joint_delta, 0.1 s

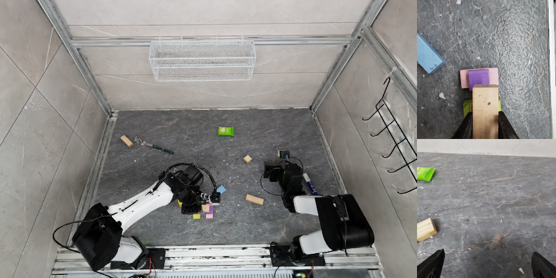R joints 6 87 17 43 3 1, 371 -279 63, 89 3 -46, 5 -100 2, 93. L joints -43 83 52 -47 19 49, 172 69 80, -8 -38 -92, -100 7 6, 24. Camera -86 39 964, 55 -1 -83, -2 -100 0

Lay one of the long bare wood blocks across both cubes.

L470499462581466436479
